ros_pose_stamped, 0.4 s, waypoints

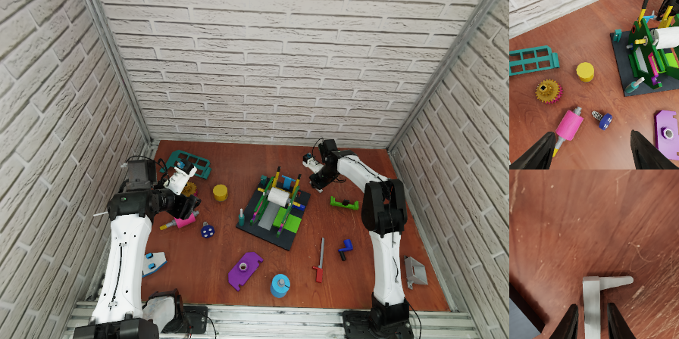R 509 -187 22, 24 11 -97, 60 -80 6, 29. L 287 276 250, 57 -36 -74, -53 -85 0, 71. Camera -111 93 905, 61 -2 -79, 2 -100 4
right_pose: {position: {x: 0.5094, y: -0.1874, z: 0.0222}, orientation: {x: -0.939, y: -0.318, z: -0.130, w: 0.012}}
right_gripper: {position: 0.0294}
left_pose: {position: {x: 0.2870, y: 0.2758, z: 0.2503}, orientation: {x: 0.896, y: -0.256, z: 0.349, w: 0.099}}
left_gripper: {position: 0.0715}

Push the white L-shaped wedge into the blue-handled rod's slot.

right_pose: {position: {x: 0.5077, y: -0.1846, z: 0.0151}, orientation: {x: -0.937, y: -0.324, z: -0.128, w: 0.018}}
right_gripper: {position: 0.0290}
left_pose: {position: {x: 0.2869, y: 0.2758, z: 0.2503}, orientation: {x: 0.896, y: -0.253, z: 0.350, w: 0.100}}
left_gripper: {position: 0.0720}
